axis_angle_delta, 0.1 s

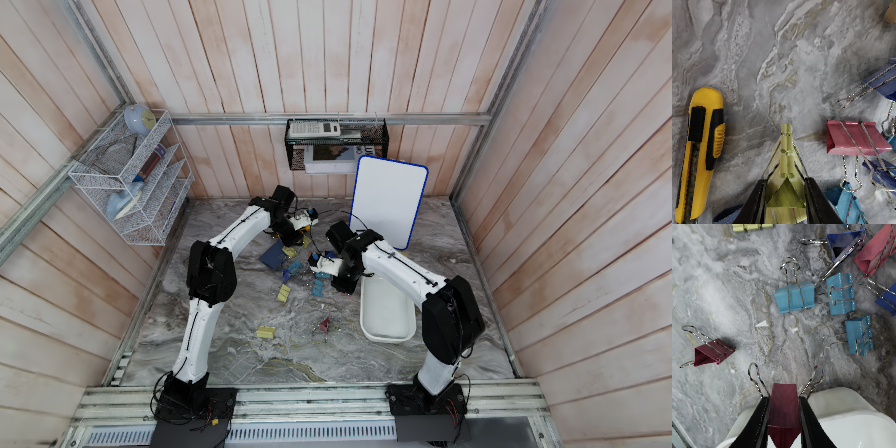R 281 -82 118, 7 21 -97, 93 -36 -1, 25. L 489 62 62, 17 -34 -92, -88 -47 1, 26. Camera -115 -60 895, 63 -1 -78, -2 -100 0

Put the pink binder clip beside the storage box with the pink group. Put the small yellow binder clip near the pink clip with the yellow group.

right position: -0.4 -0.4 0.9; rotation: -0.08 0.14 -0.99 1.1; gripper: 0.0
left position: -0.8 0.2 5.3; rotation: -0.52 -0.75 -0.40 1.1; gripper: 0.0
